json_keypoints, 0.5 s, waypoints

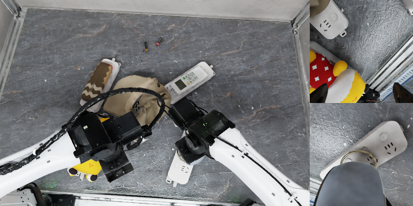R 190 -150 100, -1 -1 -100, 55 -83 0, 44. L 154 76 141, 1 -1 -100, -85 -52 0, 96. Camera 60 -44 841, 34 2 -94, 6 -100 0
{"right": {"points": [190.2, -149.5, 220.3, 171.9, -123.7, 100.2, 207.3, -177.3, 100.5]}, "left": {"points": [153.6, 77.2, 260.6, 104.9, 45.2, 140.8, 203.5, 105.9, 140.4]}}

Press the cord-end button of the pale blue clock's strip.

{"right": {"points": [190.2, -149.4, 214.8, 173.8, -125.6, 94.7, 206.0, -174.5, 94.9]}, "left": {"points": [154.9, 76.1, 264.1, 107.3, 42.5, 144.3, 205.6, 103.7, 144.0]}}
